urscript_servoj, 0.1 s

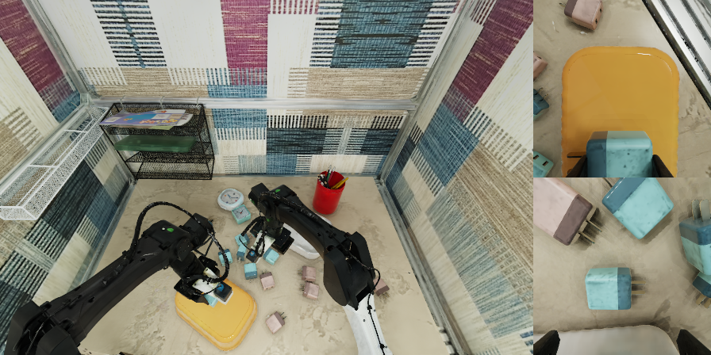R joints 35 128 117 -77 -4 -109, 359 -44 85, -2 7 -100, 59 81 5, 85. L joints -29 86 71 -75 23 94, 189 122 139, -21 -34 -92, -84 55 -1, 44. Camera -44 -18 840, 69 -2 -73, -2 -100 1
servoj([0.6128, 2.2311, 2.0397, -1.3395, -0.0654, -1.9054]) # right
rq_move(20) # right
servoj([-0.5116, 1.5046, 1.2355, -1.3055, 0.4040, 1.6353]) # left
rq_move(132) # left

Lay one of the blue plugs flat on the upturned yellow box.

servoj([0.6012, 2.2740, 2.0954, -1.4251, -0.1228, -1.9612]) # right
rq_move(21) # right
servoj([-0.5202, 1.5202, 1.2309, -1.3203, 0.4384, 1.6471]) # left
rq_move(255) # left
